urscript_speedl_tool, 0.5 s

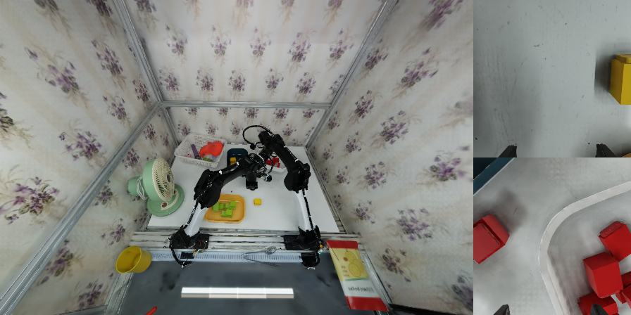R 193 741 638, -5 97 25, 61 -17 77, 49. L 112 760 440, 18 98 3, -3 4 -100, 49. Camera 854, 1 75 66, 100 -2 0

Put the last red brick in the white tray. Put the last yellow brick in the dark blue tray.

speedl(in_tool([0.017, -0.042, 0.010, 0.07, 0.00, -0.50]), a=5) # right
rq_move(131) # right
speedl(in_tool([0.025, 0.094, 0.030, -0.08, -0.11, 0.01]), a=5) # left
rq_move(113) # left
